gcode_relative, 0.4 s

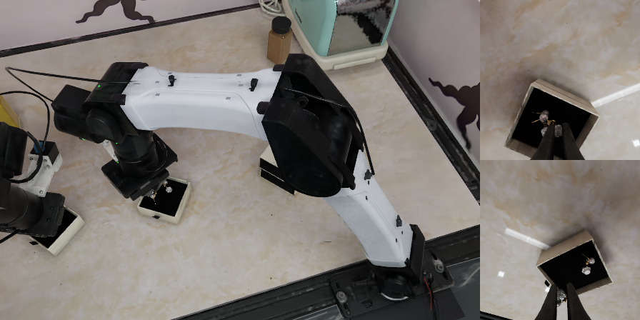R 257 48 72, 2 2 -100, 45 -89 -1, 10. L 261 222 45, 25 -9 -96, -40 -91 -2, 10. Camera -107 -4 700, 50 -16 -85, -29 -96 0

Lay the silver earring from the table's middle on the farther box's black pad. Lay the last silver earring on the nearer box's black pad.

T1 G91 G1 X9.2 Y4.0 Z-27.7 A-0.4 B0.3 C1.6 S4.6
T2 G91 G1 X0.9 Y-0.4 Z1.4 A0.0 B-0.4 C-0.2 S4.3
